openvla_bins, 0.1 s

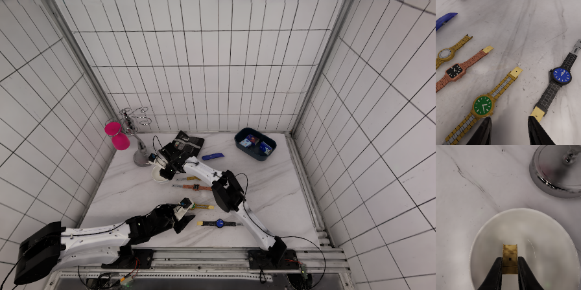R -287 148 957, -63 39 67, 27 -70 66, 16. L -125 306 822, 64 -1 77, 61 62 -49, 40. Camera 891, -1 -66 -75

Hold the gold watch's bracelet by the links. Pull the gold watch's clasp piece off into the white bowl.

128 129 128 128 128 128 0 128 128 128 128 128 128 115
